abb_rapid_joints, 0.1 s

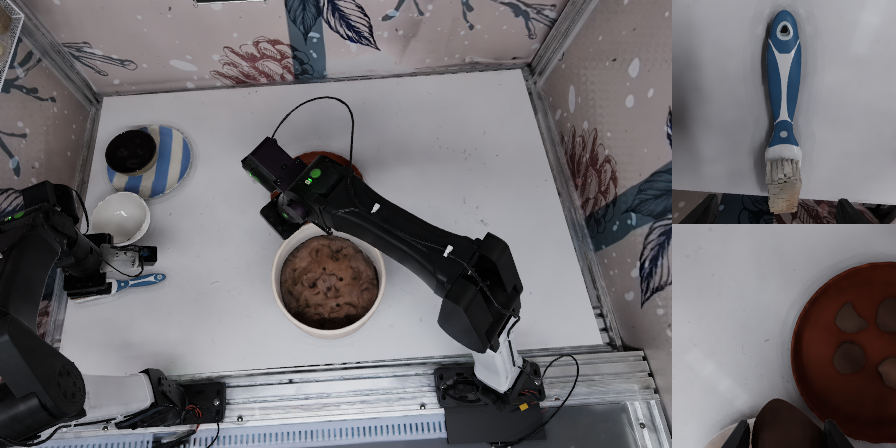R joints 49 119 108 -56 1 6, 324 65 143, 25 29 -92, 68 -74 -4, 41. L joints 22 90 61 -58 -9 105, 244 430 81, -3 16 -99, -99 -12 1, 68. Camera 27 -23 840, 36 -1 -93, -6 -100 -1
T_ROB_R: MoveAbsJ [49.1,118.6,107.7,-56.3,1.1,6.2], vmax, fine, tool0;
T_ROB_R: g_MoveTo 40.6;
T_ROB_L: MoveAbsJ [22.4,90.2,61.5,-58.3,-9.0,105.0], vmax, fine, tool0;
T_ROB_L: g_MoveTo 67.8;

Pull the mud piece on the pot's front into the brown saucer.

T_ROB_R: MoveAbsJ [40.4,120.5,105.9,-54.0,-7.4,25.1], vmax, fine, tool0;
T_ROB_R: g_MoveTo 35.2;
T_ROB_L: MoveAbsJ [22.4,89.5,61.4,-59.1,-9.2,104.8], vmax, fine, tool0;
T_ROB_L: g_MoveTo 68.4;
